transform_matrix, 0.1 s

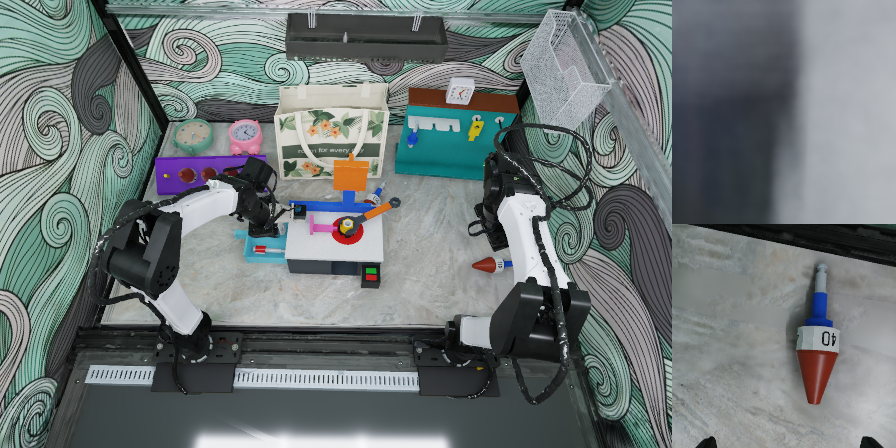R 237 -396 179, 16 -38 -91, -97 -24 -7, 65. L 304 145 72, 17 -30 -94, -99 -3 -17, 45. Camera -194 -12 931, 51 0 -86, 1 -100 1
right matrix: 0.193 -0.968 0.161 0.237 -0.892 -0.241 -0.381 -0.396 0.408 -0.070 -0.910 0.179; gripper: 0.065
left matrix: -0.018 -0.985 0.171 0.304 -0.955 -0.034 -0.296 0.145 0.297 -0.168 -0.940 0.072; gripper: 0.045

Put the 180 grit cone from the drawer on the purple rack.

right matrix: 0.174 -0.982 0.069 0.218 -0.893 -0.186 -0.409 -0.402 0.415 0.010 -0.910 0.180; gripper: 0.066
left matrix: -0.017 -0.985 0.172 0.304 -0.955 -0.035 -0.296 0.146 0.298 -0.169 -0.940 0.072; gripper: 0.000
